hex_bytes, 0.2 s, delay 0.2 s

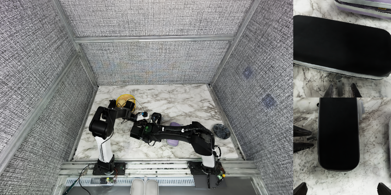R 24 799 351, 16 84 53, 96 0 -29, 92. L -25 854 448, 80 59 -7, -7 -3 -100, 22. Camera 885, -2 77 64, 100 2 0

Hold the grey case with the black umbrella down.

7FC7C08D58398057D4001800800800800800800C25
